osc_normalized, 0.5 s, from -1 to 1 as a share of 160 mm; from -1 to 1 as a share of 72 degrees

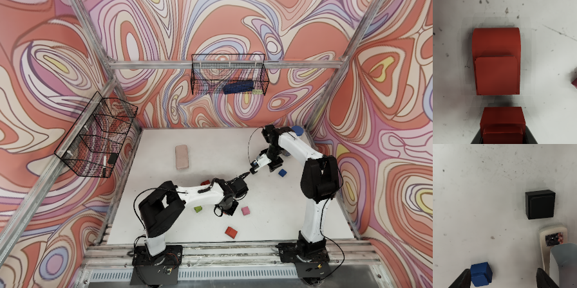R 379 -216 89, -1 0 -100, 90 43 -1, 60. L 188 10 27, 13 -8 -99, -55 -83 0, 31. Camera -116 59 876, 64 -1 -77, -2 -100 0

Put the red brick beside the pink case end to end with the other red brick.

[0.000, 0.000, 0.000, 0.000, 0.000, 0.000, -0.33, -0.001, 0.000, 0.002, 0.000, 0.000, 0.000, 1.00]
